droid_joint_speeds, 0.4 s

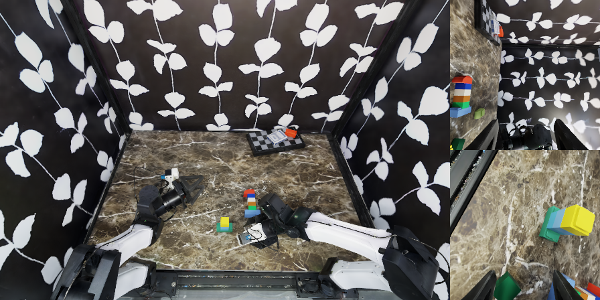R joints 50 74 37 -24 -19 -63, 150 -49 85, 5 56 -83, 89 35 30, 60. L joints -11 68 15 52 44 -89, 283 133 217, 58 -81 -1, 2 0 100, 60. Camera -125 52 898, 64 -1 -77, 0 -100 1

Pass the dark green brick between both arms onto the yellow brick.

[0.17, 0.50, 0.69, -0.87, 0.48, -0.88, 0.34, 0.00, -0.01, 0.00, -0.01, 0.00, 0.00, 0.36]
